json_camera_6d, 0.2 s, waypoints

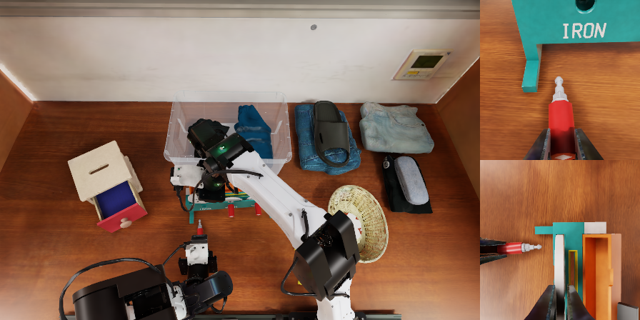R -105 88 702, -40 46 79, -7 -88 47, 6. L -119 239 782, -7 -61 79, 100 -5 5, 16. Camera 820, 1 -47 -88
{"right": {"position": [-0.105, 0.088, 0.702], "rotation": [-0.913, -0.135, -0.385, -0.071, -0.877, 0.474], "gripper": 0.006}, "left": {"position": [-0.119, 0.239, 0.782], "rotation": [-0.010, -0.793, -0.609, 0.997, -0.051, 0.050], "gripper": 0.016}}

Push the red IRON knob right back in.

{"right": {"position": [-0.103, 0.095, 0.712], "rotation": [-0.912, -0.138, -0.388, -0.068, -0.879, 0.472], "gripper": 0.000}, "left": {"position": [-0.108, 0.218, 0.752], "rotation": [-0.098, -0.774, -0.625, 0.994, -0.102, -0.029], "gripper": 0.004}}
